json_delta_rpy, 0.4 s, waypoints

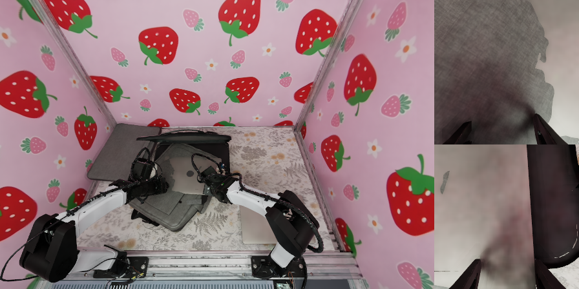R 302 -59 71, 48 18 -86, -13 -96 -27, 60. L 311 192 72, 46 -21 -86, 5 -96 27, 62. Camera -92 -88 879, 63 1 -78, 0 -100 -2

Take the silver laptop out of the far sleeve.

{"right": {"position": {"x": 1.9, "y": 19.8, "z": 23.1}, "rotation": {"roll": 5.9, "pitch": -3.6, "yaw": 1.3}}, "left": {"position": {"x": 3.1, "y": -24.3, "z": 16.8}, "rotation": {"roll": -5.5, "pitch": -2.8, "yaw": -3.4}}}
